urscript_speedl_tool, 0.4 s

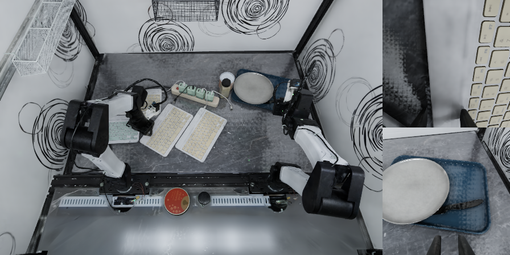R 381 721 491, 13 57 81, 99 1 -17, 21. L -212 837 403, 12 99 -7, 85 -14 -51, 34. Camera 854, -1 89 45, 100 1 0

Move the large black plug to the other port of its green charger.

speedl(in_tool([0.000, 0.000, 0.000, 0.00, 0.00, 0.00]), a=5) # right
rq_move(197) # right
speedl(in_tool([0.000, -0.002, 0.000, 0.00, 0.01, 0.00]), a=5) # left
rq_move(162) # left
